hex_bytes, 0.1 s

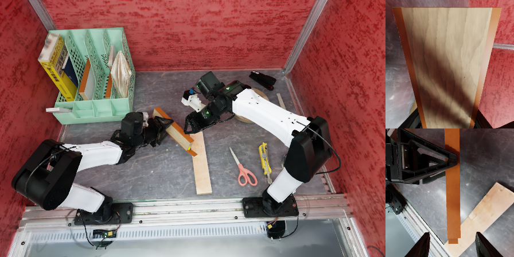R 4 661 416, -53 85 -1, 68 42 60, 50. L -90 728 466, 67 43 61, 30 -90 31, 52. Camera 848, 1 85 53, 100 -1 0

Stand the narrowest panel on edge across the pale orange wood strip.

7FE8018048008008007257FB7FE804800800800E18
